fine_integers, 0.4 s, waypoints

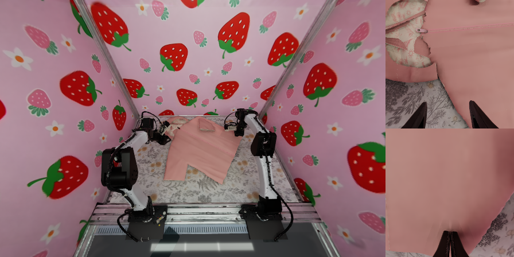R 511 -296 23, 2 1 -100, 96 -29 2, 4. L 428 246 113, 43 -45 -78, -65 -75 7, 54. Camera -52 63 799, 64 0 -77, -1 -100 0
51098,-29556,2330,25170,18753,441,441,42772,24604,11347,25589,-9208,8528,5426

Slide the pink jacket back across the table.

51095,-29665,2030,25218,18543,372,0,42421,19503,7856,27889,-8146,6739,4573
